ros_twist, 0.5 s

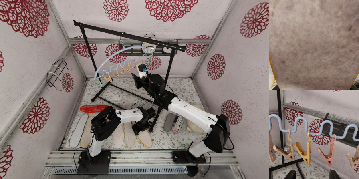R 386 35 410, 86 52 -1, 52 -85 13, 45. L 171 -3 24, -10 -5 -99, 47 -88 -1, 70. Camera -121 49 865, 64 0 -77, -1 -100 0

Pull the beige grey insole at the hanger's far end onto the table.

right_twist: {linear: {x: 0.000, y: -0.002, z: 0.000}, angular: {x: 0.00, y: 0.00, z: 0.00}}
right_gripper: {position: 0.046}
left_twist: {linear: {x: -0.001, y: 0.001, z: -0.001}, angular: {x: 0.00, y: 0.00, z: 0.00}}
left_gripper: {position: 0.068}
